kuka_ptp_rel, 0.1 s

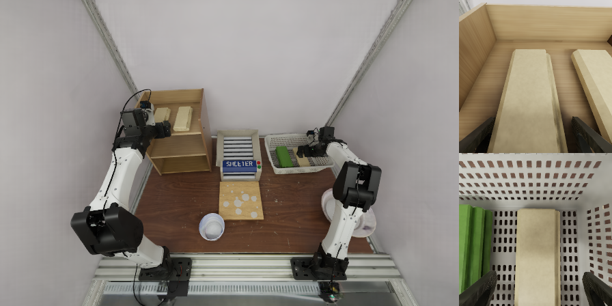R joints -13 127 104 -36 -8 -13, 547 -407 82, 52 2 -85, 4 -100 0, 90. L joints 8 95 95 -25 4 2, 505 366 337, 90 5 -43, 6 -100 0, 87. Camera -42 39 795, 64 1 -77, 0 -100 -1

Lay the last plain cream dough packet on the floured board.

R: PTP_REL {A1 -0.04, A2 0.80, A3 -0.87, A4 1.76, A5 -0.02, A6 -0.04}
R: GRIP(90.2)
L: PTP_REL {A1 0.17, A2 -2.50, A3 -1.87, A4 -0.67, A5 0.16, A6 0.06}
L: GRIP(87.8)
